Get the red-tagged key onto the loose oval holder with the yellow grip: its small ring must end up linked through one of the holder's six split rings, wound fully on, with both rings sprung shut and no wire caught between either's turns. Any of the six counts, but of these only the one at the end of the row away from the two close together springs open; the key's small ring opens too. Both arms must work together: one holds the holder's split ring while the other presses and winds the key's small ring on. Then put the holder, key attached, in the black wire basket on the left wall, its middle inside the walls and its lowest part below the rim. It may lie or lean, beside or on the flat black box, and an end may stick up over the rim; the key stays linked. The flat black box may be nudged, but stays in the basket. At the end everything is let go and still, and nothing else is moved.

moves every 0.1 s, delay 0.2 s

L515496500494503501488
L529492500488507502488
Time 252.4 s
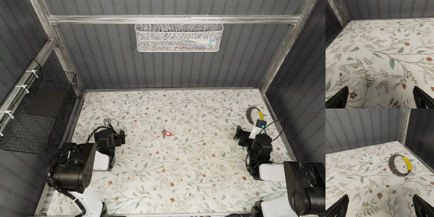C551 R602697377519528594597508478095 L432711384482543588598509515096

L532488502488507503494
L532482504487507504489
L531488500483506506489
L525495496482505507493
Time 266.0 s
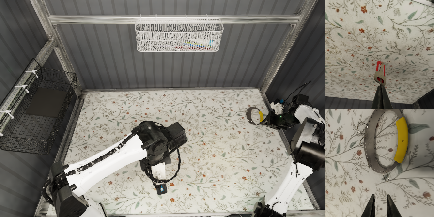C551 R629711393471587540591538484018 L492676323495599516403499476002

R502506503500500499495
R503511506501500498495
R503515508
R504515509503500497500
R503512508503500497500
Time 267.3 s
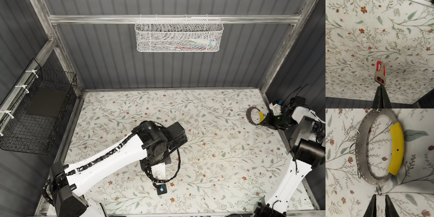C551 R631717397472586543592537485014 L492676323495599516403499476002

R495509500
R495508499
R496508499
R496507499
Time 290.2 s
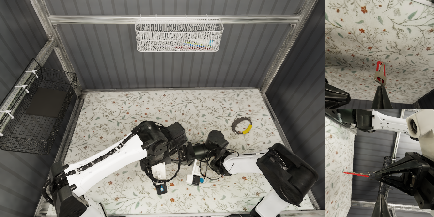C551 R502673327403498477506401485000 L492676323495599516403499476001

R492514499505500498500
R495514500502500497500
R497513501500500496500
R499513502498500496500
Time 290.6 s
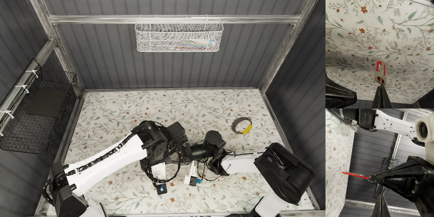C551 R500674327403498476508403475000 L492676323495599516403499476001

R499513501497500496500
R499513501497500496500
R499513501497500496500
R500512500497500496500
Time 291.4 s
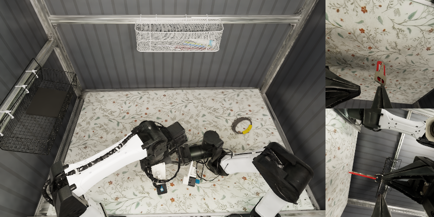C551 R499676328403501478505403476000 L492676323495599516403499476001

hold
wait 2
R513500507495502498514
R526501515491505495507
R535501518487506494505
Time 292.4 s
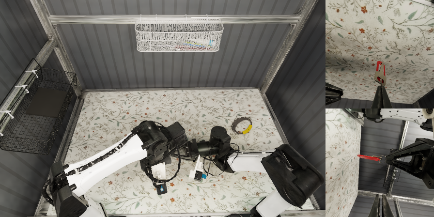C551 R508677335401504487498401486005 L492676323495599516403499476001

R529513506471509490500
R529514506470510491500
R529513507470511491500
R528513507469512492500
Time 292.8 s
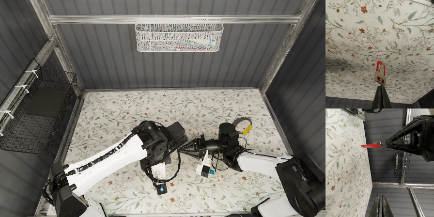C551 R517678340401511496489401509005 L492676323495599516403499476001

R528513507469512492500
R528512509469513493500
R528510510470513493500
R527507511471514494500
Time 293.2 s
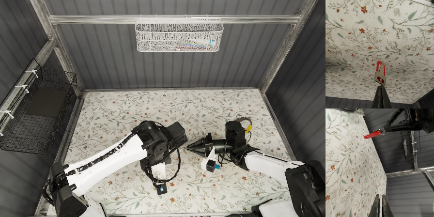C551 R525681343402518505485408536005 L492676323495599516403499476001

R527504512472514495500
R527505511472514495500
R527505510472514496500
R527506509471514496500
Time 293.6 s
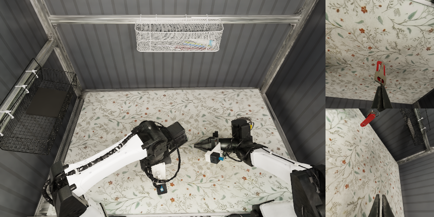C551 R533684348405527513486421560005 L492676323495599516403499476001

R527506508471514497500
R526507509471515497500
R526509509470515498500
R526511508469515498500
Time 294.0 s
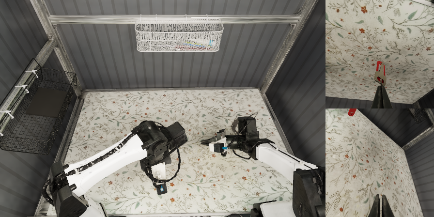C551 R541685353408534520494438578005 L492676323495599516403499476002

R527510508469515498500
R527509507470515499500
R526509507470516499500
R526509506470516500500
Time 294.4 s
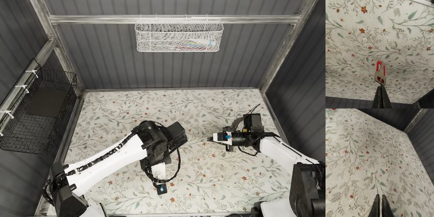C551 R548687357412542523504457590005 L492676323495599516403499476002

R526509506470516500505
R526508506470516501505
R526508506470516501500
R526508505470516502500
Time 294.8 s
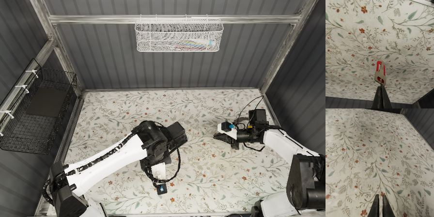C551 R556690361417549526518480596007 L492676323495599516403499476002

R526507505470517502500
R525507504470517502500
R525507504470517503500
R525507504470517503500
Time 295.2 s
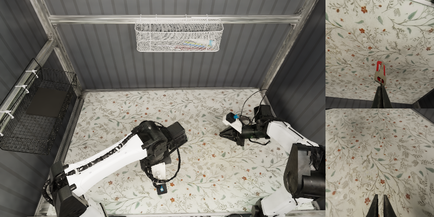C551 R565692367422557525535506593009 L492676323495599516403499476002

R525507504470517503500
R525506503470517503500
R524506503470517504500
R524506502470518504500
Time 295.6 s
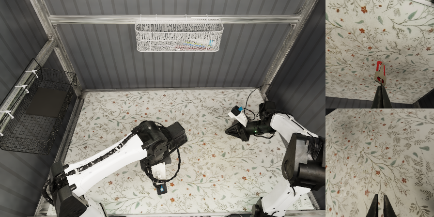C551 R573695371426563524549528582009 L492676323495599516403499476002

R524507502470518505500
R524506501470518505500
R524505502470517505500
R524505501470517506500
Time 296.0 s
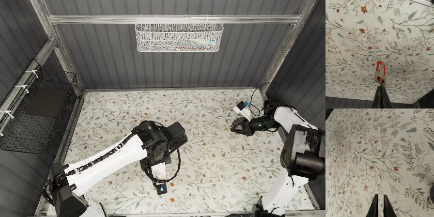C551 R580697375428566521560544567009 L492676323495599516403499476002

R523505501469517506500
R523505499469518506500
R522509500472516506505
R520511500475513506505
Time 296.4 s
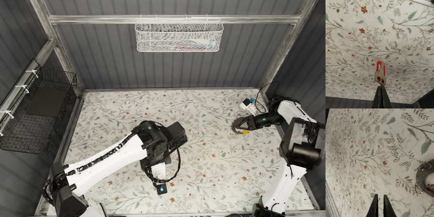C551 R590699381430569516569560541009 L492676323495599516403499476002

R517513499479510506500
R513511498482508506500
R509508495487506505500
R506506495490504504500
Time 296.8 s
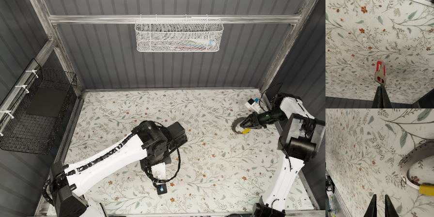C551 R597704385430570511571567521013 L492676323495599516403499476002

R505505495493503504500
R504505495494502504500
R505505495494502504500
R505505496495502504500
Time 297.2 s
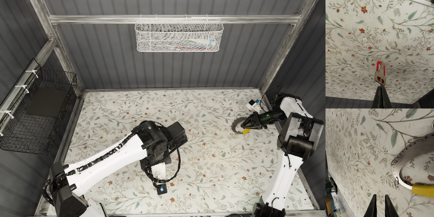C551 R599707386429570510571569516013 L492676323495599516403499476002

R505505496495502504500
R503503494495502504500
R502501494496501504500
R501499493496501503500
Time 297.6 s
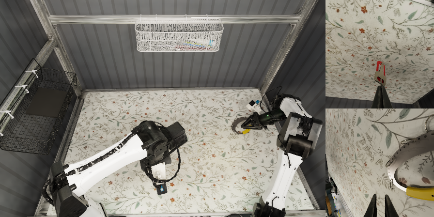C551 R600709388429570509571569514013 L492676323495599516403499476002

R501498493496501503500
R501498492496501503500
R500498492496501504500
R500498493496501503500
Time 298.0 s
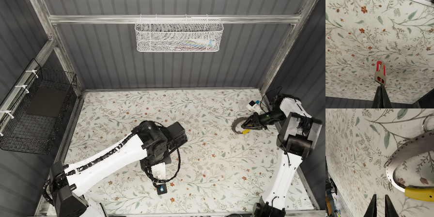C551 R601710388429570509571569514013 L492676323495599516403499476002

R499498495498501503500
R498498498
R498498500
R498498500
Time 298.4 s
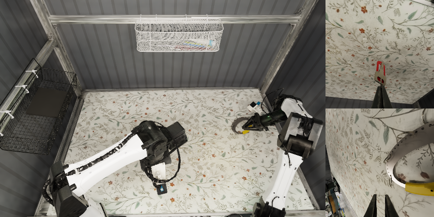C551 R601710386428569508570571511013 L492676323495599516403499476002

R498499501
hold
hold
hold
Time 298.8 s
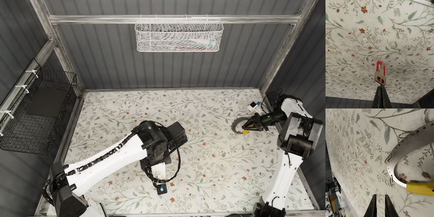C551 R601709386428569508569572511013 L492676323495599516403499476002

hold
hold
R500508499498500499500
R500516499496500499500
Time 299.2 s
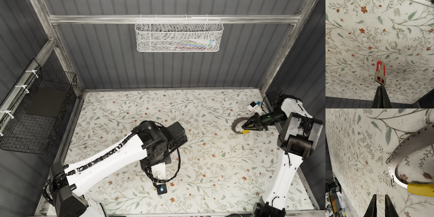C551 R601709386427568508568572511013 L492676323495599516403499476002

R500522499495500498500
R500525499494500498500
R501522499495500497500
R499517499496499497500
R498515499498499496500
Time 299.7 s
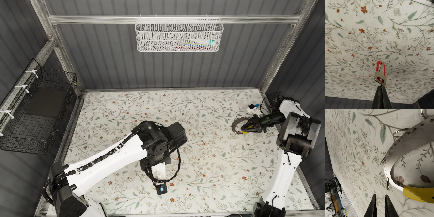C551 R601714386426567506568573508013 L492676323495599516403499476002

R497514499498499496500
R496514499498499496500
R495512500498499496500
R494511500498499496500
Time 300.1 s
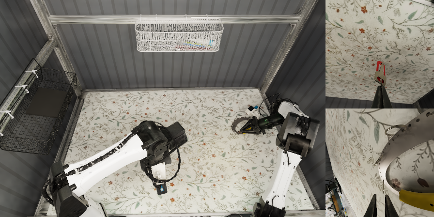C551 R600717386426567506567573507013 L492676323495599516403499476002

R494510500498499497500
R496508500498499497500
R498506500499499497500
R498506500498499497500
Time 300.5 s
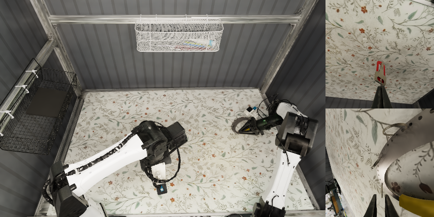C551 R599718386426567506568573507014 L492676323495599516403499476002

R498506499498499497500
R498505499498499497500
R498505499498499497500
R499504499499499497500
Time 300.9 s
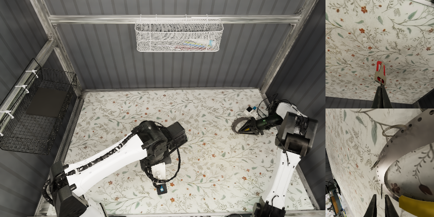C551 R599719386427568506568573507014 L492676323495599516403499476001

R500503499
R501502499
hold
hold
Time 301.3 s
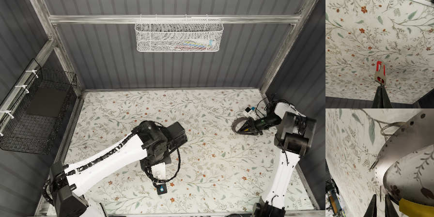C551 R598720386428570504570571506014 L492676323495599516403499476001

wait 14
R499498501
R498497501
R498497501
R499497501
R499497501
R499497501
R499497501500500501486
R499497501500500501486
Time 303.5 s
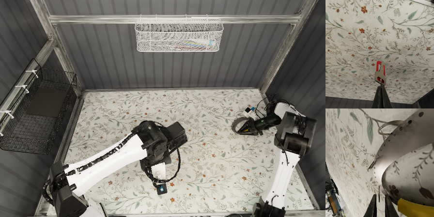C551 R599720386429570504570571506014 L492676323495599516403499476001

R499497501
R499497501
R499497501
R499497501
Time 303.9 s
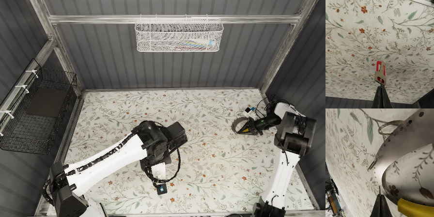C551 R599720385429570504570571506002 L492676323495599516403499476001

R499498501
hold
hold
hold
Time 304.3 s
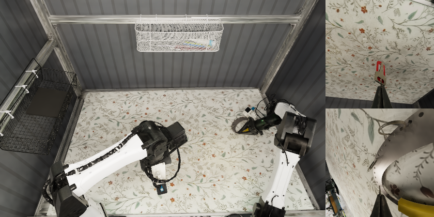C551 R599720385429570504570571506002 L492676323495599516403499476001

hold
hold
hold
hold
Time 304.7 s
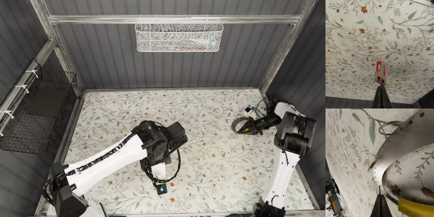C551 R598720386428570504570572506002 L492676323495599516403499476001

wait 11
R500496500
R500492500
R496483498508498497499
R491474496515496495499
R487465494522494493499
R487461498526493492499
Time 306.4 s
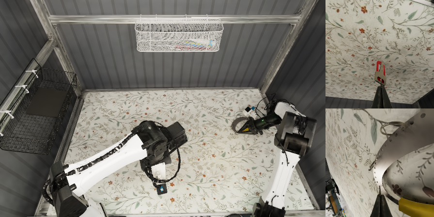C551 R598718385428570505570571508002 L492676323495599516403499476001

R494474503521495494499
R499490506513497497499
R502502505506499499499
R502506502
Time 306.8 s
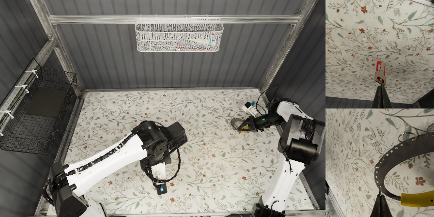C551 R593707383432572515573563526002 L492676323495599516403499476001

R501506501
R501506500
R501505500
R501503500
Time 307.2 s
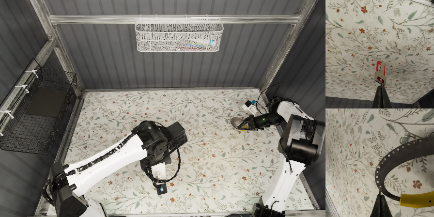C551 R594707384433572517573561529002 L492676323495599516403499476001

R501502500
hold
hold
hold
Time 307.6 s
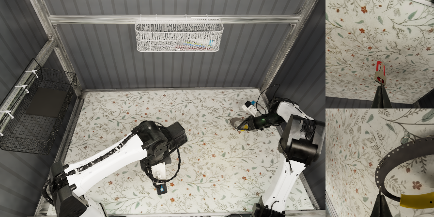C551 R594707384433572517573561530002 L492676323495599516403499476001

hold
hold
hold
hold
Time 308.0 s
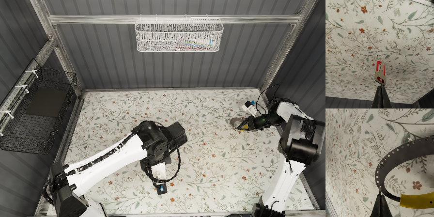C551 R594707384433572517573561530002 L492676323495599516403499476001

hold
hold
hold
hold
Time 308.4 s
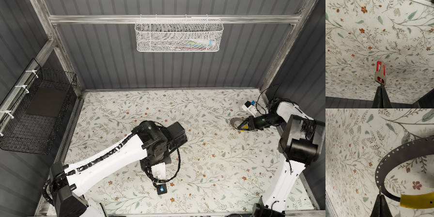C551 R594707384433572517573561530002 L492676323495599516403499476001

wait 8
R496490498507498498499
R491480496515496495499
R488469496522494493499
R488453502530493491499
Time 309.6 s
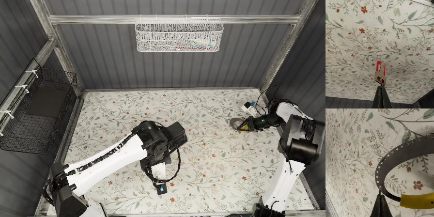C551 R593709382432572516573562529002 L492676323495599516403499476001

R489447508534492490499
R489452507534491490499
R485457504533491491499
R481459502532491491499
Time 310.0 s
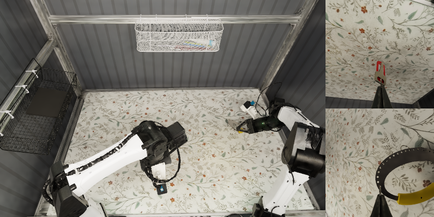C551 R589700379436572527574550545002 L492676323495599516403499476001

R473462499530492491499
R468464497528493492499
R471471499524495493499
R472474499523497495499
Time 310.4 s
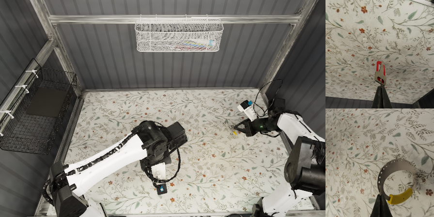C551 R581692375437569537572533561002 L492676323495599516403499476001

R472475500523499495499
R475476500521500496499
R473472501523501497499
R473470502524502499499
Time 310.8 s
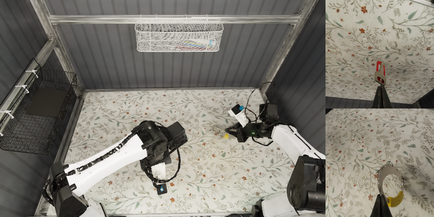C551 R569689369435564541567522571002 L492676323495599516403499476001

R475472502523502500499
R474469502523502503499
R472467504525502505499
R474468504524503505499
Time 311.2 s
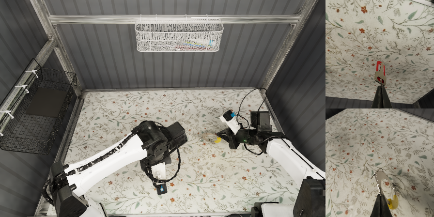C551 R559687363433558546563513577002 L492676323495599516403499476001

R471464503524503508499
R470460504525503510499
R472460505524503511499
R471457504525503514499
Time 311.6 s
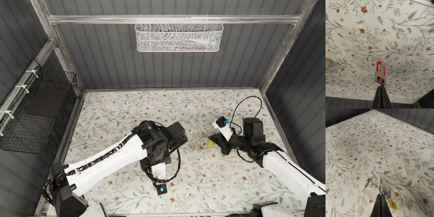C551 R548685357428550548559506581002 L492676323495599516403499476001

R469454504526503517499
R472453504525503517499
R470448503525503520499
R468444502525502523499
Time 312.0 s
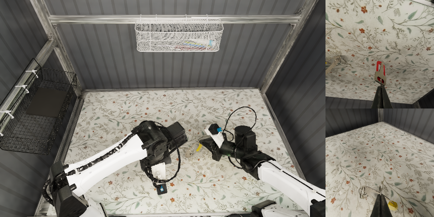C551 R537685352422539549554503584002 L492676323495599516403499476001

R473448503522502522499
R473449501520502525499
R473445501520502527499
R476445500519502525499
